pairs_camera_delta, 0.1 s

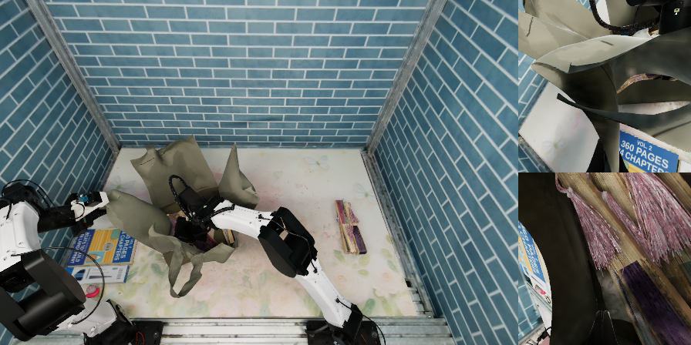R -261 224 889, -61 55 57, 79 33 51, 0. L -432 106 769, 58 -6 81, 42 88 -24, 5. Camera 880, 1 -64 -77

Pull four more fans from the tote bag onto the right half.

R: position x=-1 y=+4 z=+5 rotation rx=+0.1 ry=+1.3 rz=+1.5 | L: position x=+0 y=+0 z=+0 grip=-2
